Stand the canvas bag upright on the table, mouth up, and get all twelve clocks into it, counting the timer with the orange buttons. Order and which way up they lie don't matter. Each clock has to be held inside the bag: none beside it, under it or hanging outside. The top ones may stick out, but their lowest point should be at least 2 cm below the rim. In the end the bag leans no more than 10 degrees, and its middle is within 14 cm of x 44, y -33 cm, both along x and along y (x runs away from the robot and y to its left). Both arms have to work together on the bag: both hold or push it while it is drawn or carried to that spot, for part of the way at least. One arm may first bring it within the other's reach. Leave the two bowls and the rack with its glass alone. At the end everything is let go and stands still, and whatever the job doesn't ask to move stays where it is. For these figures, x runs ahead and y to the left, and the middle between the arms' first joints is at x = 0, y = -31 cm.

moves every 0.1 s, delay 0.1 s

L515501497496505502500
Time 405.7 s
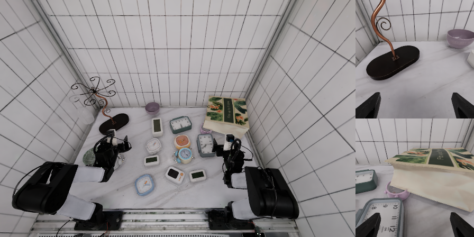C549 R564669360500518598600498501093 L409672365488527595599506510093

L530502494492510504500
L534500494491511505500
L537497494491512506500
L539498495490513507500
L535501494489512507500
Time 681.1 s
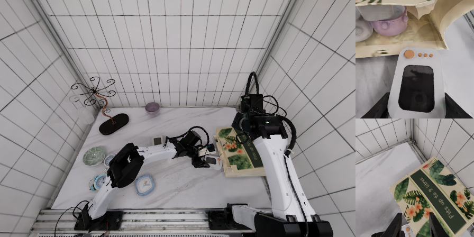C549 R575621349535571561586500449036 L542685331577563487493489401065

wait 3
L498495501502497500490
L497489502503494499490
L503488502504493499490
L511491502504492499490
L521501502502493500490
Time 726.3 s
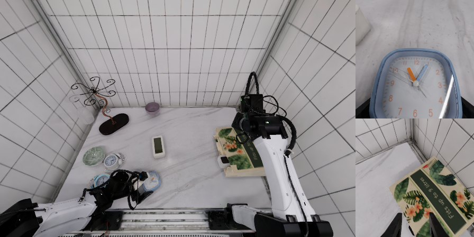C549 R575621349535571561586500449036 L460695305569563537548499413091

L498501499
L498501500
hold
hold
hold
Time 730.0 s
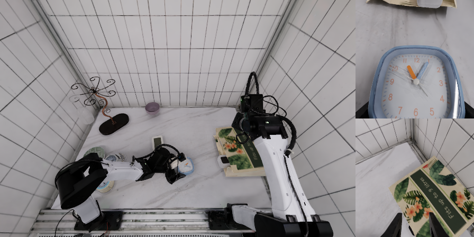C549 R575621349535571561586500449036 L506687323575564518528495404086

L535483506499510499500
L538480506498511500500
L543475508498512500500
L544473508498513500500
L535483502497511502500
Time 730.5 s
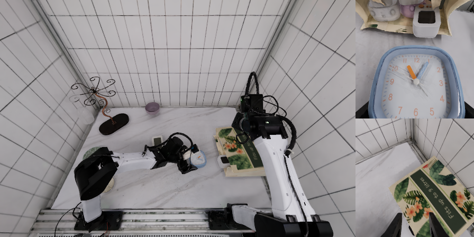C549 R575621349535571561586500449036 L525676331579561510517494402086

L526495497497508503500
L517504493497506504500
L513506492497505503500
L512503495498504501500
L512500497499503500500
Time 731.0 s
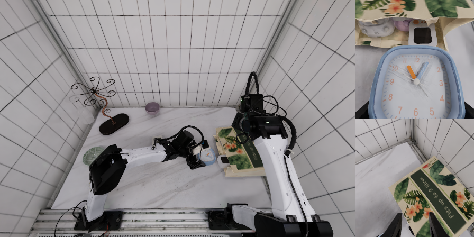C549 R575621349535571561586500449036 L533675332577563504512491401086

L512498497
L513498497
L513498497
L513499498
L509499499
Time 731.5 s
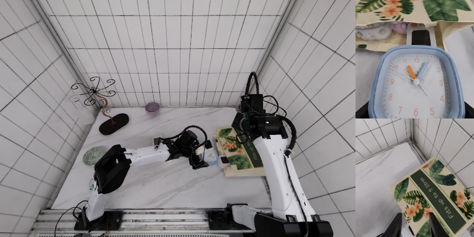C549 R575621349535571561586500449036 L537675332577564502510491401086

L506499499
L504498499
L504497499
L504497499
L504498499
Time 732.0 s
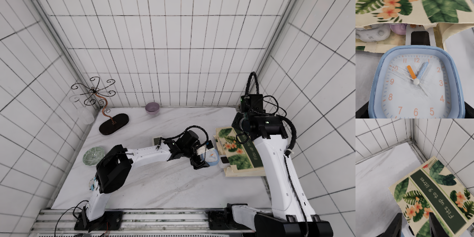C549 R575621349535571561586500449036 L538676331577564502510491401086

L503499499
L502500499
hold
hold
L501498500
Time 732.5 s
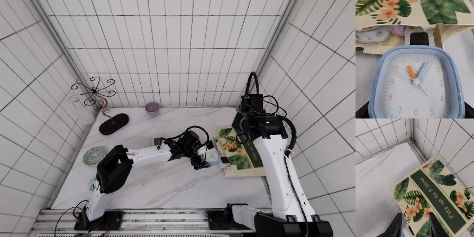C549 R575621349535571561586500449036 L538675331577563501510491401086

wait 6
L506499500
L510500500
L512502500
L507505500
L504507500
L503506501
